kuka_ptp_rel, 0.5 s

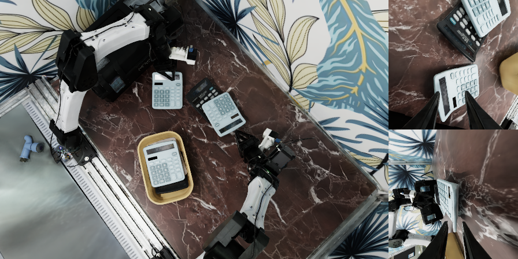R joints 10 134 89 -9 -57 39, 480 -74 47, 16 88 -44, -8 -43 -90, 25. L joints 3 129 111 -72 26 46, 439 255 84, 0 -43 -90, -68 -66 31, 46. Camera 239 -108 923, 14 17 -97, 77 -64 0

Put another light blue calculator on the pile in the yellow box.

R: GRIP(25.6)
L: PTP_REL {A1 0.58, A2 2.61, A3 2.63, A4 0.07, A5 -1.03, A6 2.03}
L: GRIP(46.4)
